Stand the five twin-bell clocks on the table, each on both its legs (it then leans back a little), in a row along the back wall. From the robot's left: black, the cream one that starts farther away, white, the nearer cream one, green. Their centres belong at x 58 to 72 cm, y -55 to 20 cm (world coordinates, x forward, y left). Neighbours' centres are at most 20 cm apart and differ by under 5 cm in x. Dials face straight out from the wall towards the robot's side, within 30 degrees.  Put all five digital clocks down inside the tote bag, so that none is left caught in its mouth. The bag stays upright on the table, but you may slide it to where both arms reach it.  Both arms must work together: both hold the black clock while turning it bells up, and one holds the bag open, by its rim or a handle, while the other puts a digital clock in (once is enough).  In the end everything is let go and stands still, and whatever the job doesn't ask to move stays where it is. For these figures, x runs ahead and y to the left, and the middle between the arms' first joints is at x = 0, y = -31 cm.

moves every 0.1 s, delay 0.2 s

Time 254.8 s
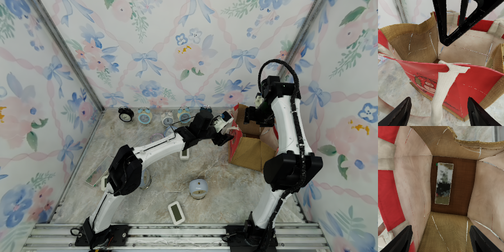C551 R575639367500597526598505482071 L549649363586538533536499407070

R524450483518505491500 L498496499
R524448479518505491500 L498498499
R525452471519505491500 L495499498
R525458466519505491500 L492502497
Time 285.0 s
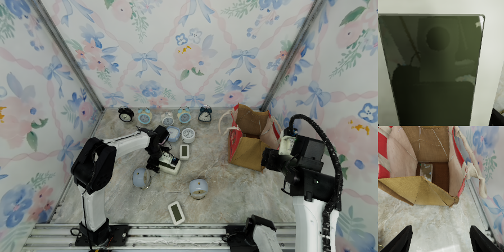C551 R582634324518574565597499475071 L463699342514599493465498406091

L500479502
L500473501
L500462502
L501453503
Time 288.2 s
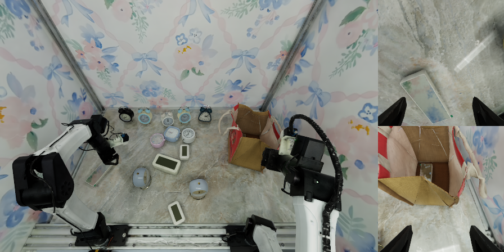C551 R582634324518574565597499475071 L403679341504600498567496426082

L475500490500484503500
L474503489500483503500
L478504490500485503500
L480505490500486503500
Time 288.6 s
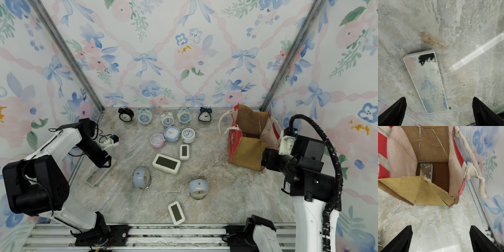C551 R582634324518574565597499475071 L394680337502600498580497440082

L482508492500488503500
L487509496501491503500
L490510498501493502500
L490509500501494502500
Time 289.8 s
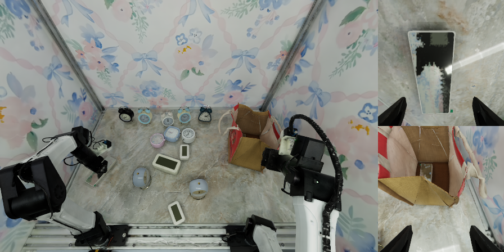C551 R582634324518574565597499475071 L387687332500600498589499455082

L496504500
L496504500
L496504500
L497504500
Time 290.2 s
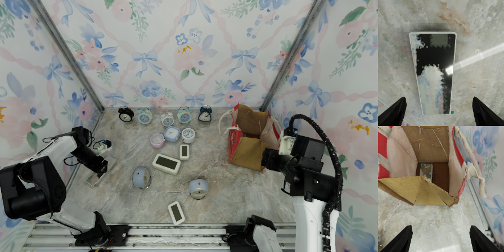C551 R582634324518574565597499475071 L387687333500600499589500455082

L499504500
L499503500
hold
hold
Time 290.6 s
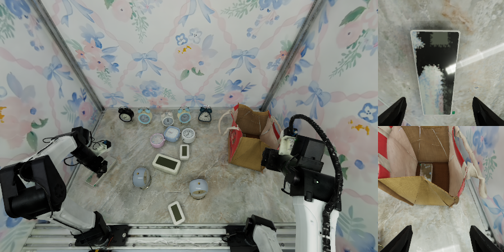C551 R582634324518574565597499475071 L386687332499600498590500456082

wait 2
L499501502
L498503502
L497510503
L497515503
L498514502
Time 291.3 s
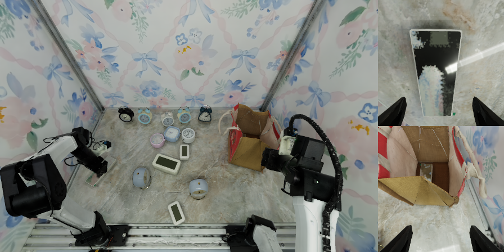C551 R582634324518574565597499475071 L386689333499600497590499456082

L500515500
L500513500
L501513500
L501513500
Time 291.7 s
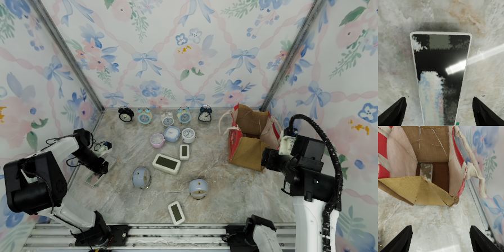C551 R582634324518574565597499475071 L385693333499600498590500457082

L500511500
L501511499
L501511499
L501509499
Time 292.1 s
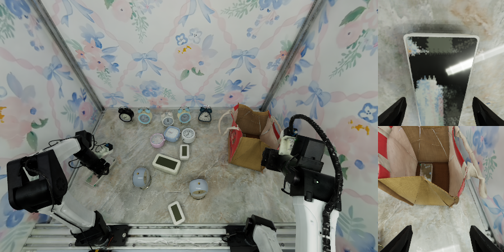C551 R582634324518574565597499475071 L385696333499600498590500457082

L501506499
L501503499
L501502498
L501502497
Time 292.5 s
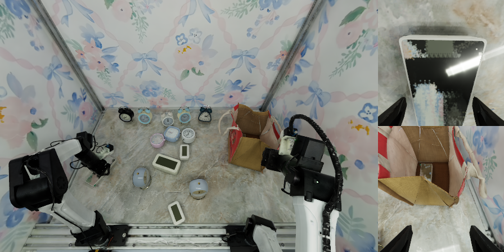C551 R582634324518574565597499475071 L385698334499600498590500457082

L501502498
L501501499
hold
hold
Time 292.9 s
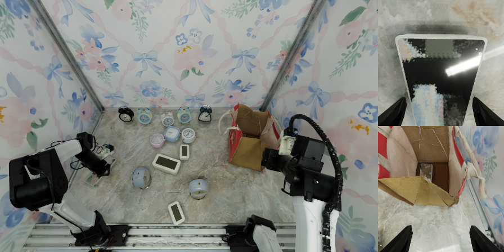C551 R582634324518574565597499475071 L385699333499600498590500457082

L501500499500501500460
L500500499500501500460
L500500500500501500472
L500500500500501500479
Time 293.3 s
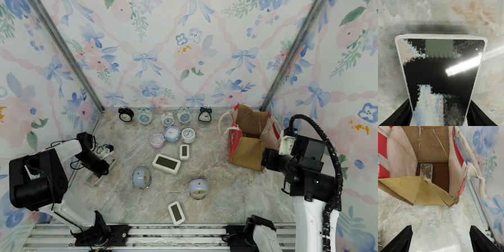C551 R582634324518574565597499475071 L385699333499600498590500457061

L500500500500501500479
L500500500500501500479
L500496500
L501492500
L500480500
L500469501
L503455503
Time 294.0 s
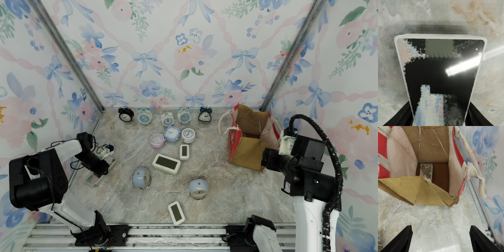C551 R582634324518574565597499475071 L385699333499600498590500456058

L504443506
L518446508503503501490
L532453506501505500490
L545469503499507499490
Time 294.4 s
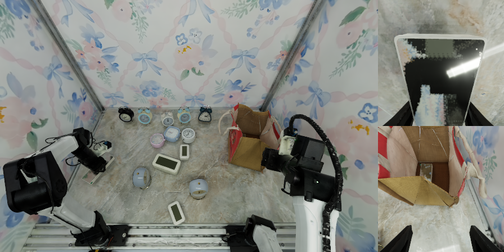C551 R582634324518574565597499475071 L385689334499600498589500455058

L547478502499506499490
L545483502501504499490
L544479504503503500490
L544475504504503500490
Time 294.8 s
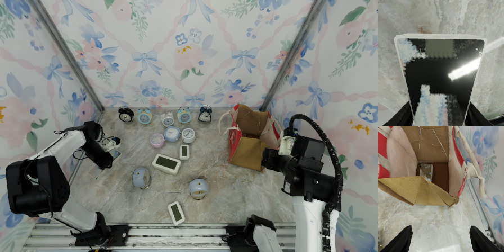C551 R582634324518573565597499475071 L398683336499600496584499445058

L542473504504503500490
L546464503505504499490
L551456501506505499490
L555448494507505498490
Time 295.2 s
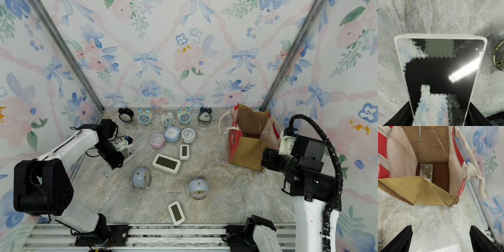C551 R582634324518573565597499475071 L412680336498600496578499438058

L556445489506505498490
L552445480505505498490
L550447474504505498490
L542455470503504498490
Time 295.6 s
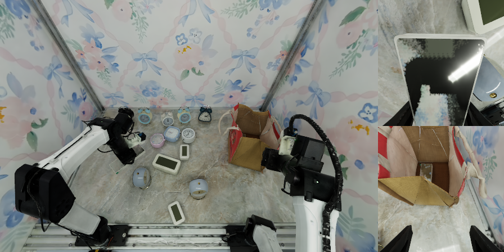C551 R582634324518573565597499475071 L430668336499600502570502429058

L536461470502503498490
L527469474502501498490
L527483475501501498490
L528494475501502498490
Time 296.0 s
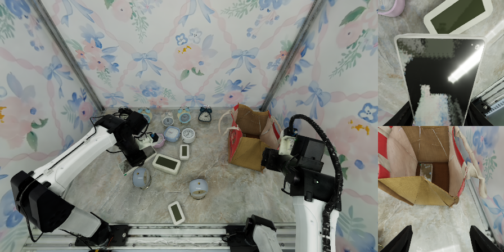C551 R582634324518573565597499475071 L445657329501600504562502422058

L524497479
L521508480501501499490
L520516482501500499490
L523523482501501499490
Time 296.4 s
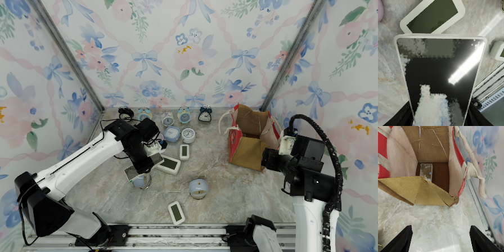C551 R582634324518573565597499475071 L453658321500600501557501418058

L524525482502502498490
L524525484502502497490
L523527484502501497490
L520529486502501497490
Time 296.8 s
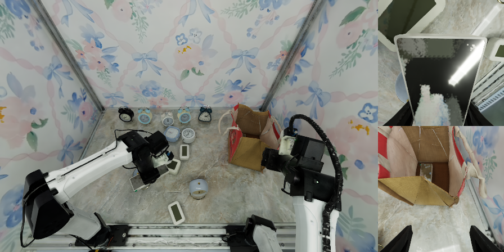C551 R582634324518573565597499475071 L458667313497600498553500415058

L519533487502500497490
L516530490502500498490
L514532495503499497490
L513531499503498497490
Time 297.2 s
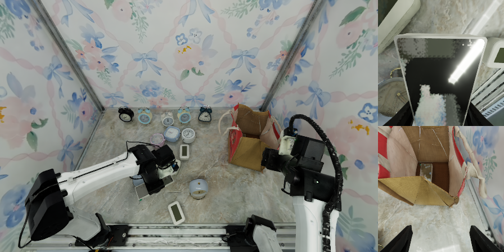C551 R582634324518573565597499475071 L462679307496600497549499413058

L511527502503498497490
L511523504503498497490
L510518504503498496490
L509516504503498497490
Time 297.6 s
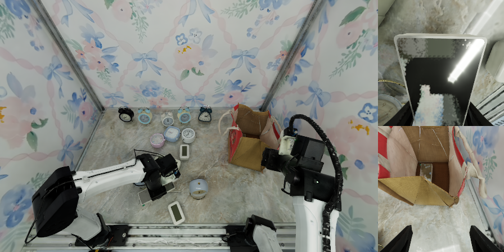C551 R582634324518573565597499475071 L463689304495600496548499412058

L508513503503498497490
L507510503502498498490
L506508503502498498490
L506508502502498498490
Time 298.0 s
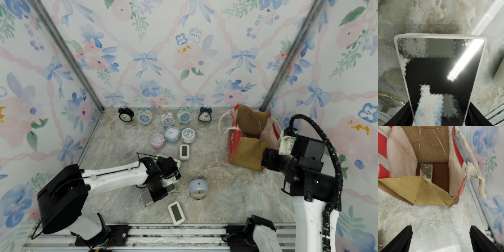C551 R582634324518573565597499475071 L464695305497600497548499412058

L505508501
L504505501
L505504502
L505503502
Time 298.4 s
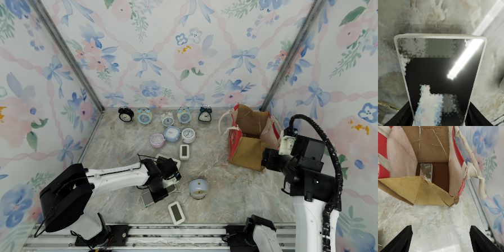C551 R582634324518573565597499475071 L464698305497600498549499413058

L504503501
L502502500
L502502500
L502502500
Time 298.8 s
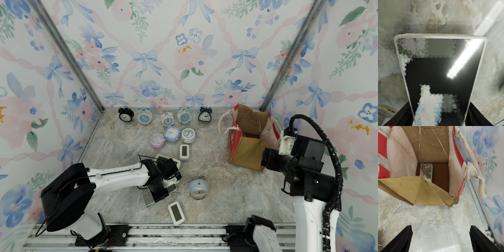C551 R582634324518573565597499475071 L465698306498600499549500413058

L502502499
L502502499
L502502499
L502502499
L502502499500499500525
L502502499500500500525
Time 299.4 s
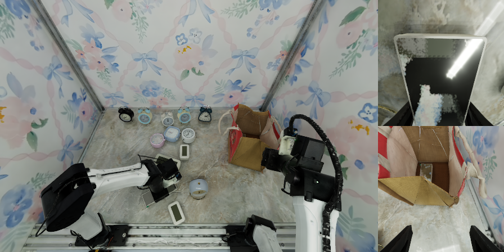C551 R582634324518573565597499475071 L465698306498600499549500413058

L502502499500500500519
hold
L501498500
L501498500
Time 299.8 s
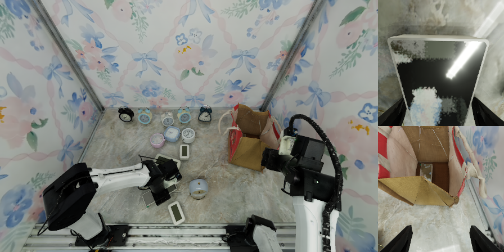C551 R582634324518573565597499475071 L465699305498600499550500413081

L501498500
L501498500
R497501501499498500510 L501494500
R494502501498496500510 L501491500
R486504502496490498506 L501482500
R479505503495485497500 L502472501
R472506502493480496500 L502458502
R470507501492477495500 L502447503
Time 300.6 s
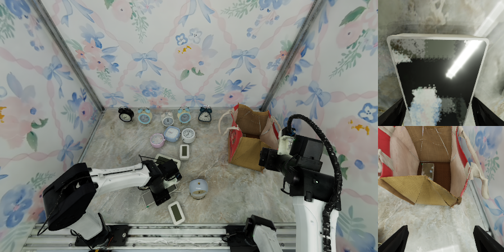C551 R580634324516574566598498479081 L465699305497600498550500413081

R470508500491477495500 L498442506501498497500
R471509498492478496500 L492443508500496496500
R475507497493481497500 L488452507498496497500
R477506496494483497500 L482456511498493496500
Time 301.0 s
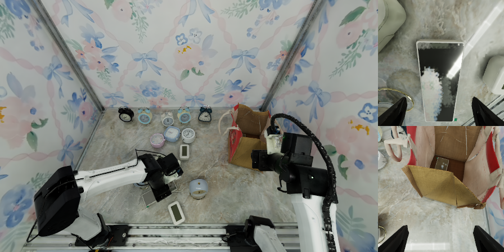C551 R572636326506578563600492501081 L467687307500600501550501413081

R477506496494483497500 L479457514498492493500
R476505495494482497500 L478455518499491491500
R483504496495487498500 L485463512500494492500
R483505497495487498500 L485464512501495491500
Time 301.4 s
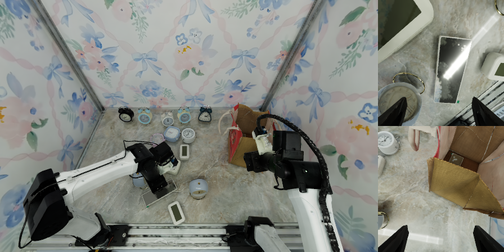C551 R565639326498581558598489518081 L463676312504600500559498419081

R481506498495486497500 L482464512501494490500
R477506499495483497500 L477458517502492488500
R483505499496487498500 L482462514503494489500
R482506500495486498500 L481464512504495489500
